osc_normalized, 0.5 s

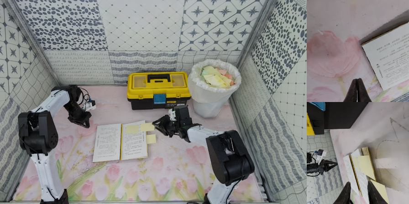R 379 -79 91, 41 74 -54, -24 -49 -84, 27. L 394 287 62, -11 -21 -97, -35 -90 24, 0. Camera -111 -64 884, 63 0 -78, 0 -100 0

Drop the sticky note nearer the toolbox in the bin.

[0.016, -0.084, -0.037, 0.045, 0.016, 0.041, 0.36, 0.000, 0.000, 0.000, 0.000, 0.000, 0.000, 1.00]
